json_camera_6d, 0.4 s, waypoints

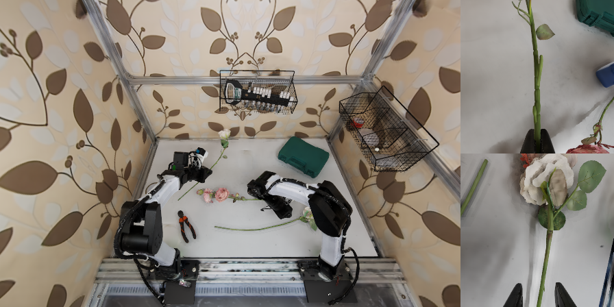R 254 265 845, 58 57 57, 34 47 -81, 26. L -99 89 909, 62 1 79, 77 17 -61, 2. Camera 905, -1 -64 -77
{"right": {"position": [0.254, 0.265, 0.845], "rotation": [0.738, -0.670, -0.082, 0.338, 0.472, -0.814], "gripper": 0.026}, "left": {"position": [-0.099, 0.089, 0.909], "rotation": [0.138, -0.986, -0.097, 0.775, 0.168, -0.609], "gripper": 0.002}}

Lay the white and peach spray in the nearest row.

{"right": {"position": [0.334, 0.197, 0.780], "rotation": [0.485, -0.873, -0.047, 0.645, 0.394, -0.655], "gripper": 0.027}, "left": {"position": [-0.037, 0.098, 0.938], "rotation": [0.450, -0.868, -0.210, 0.379, 0.399, -0.835], "gripper": 0.000}}
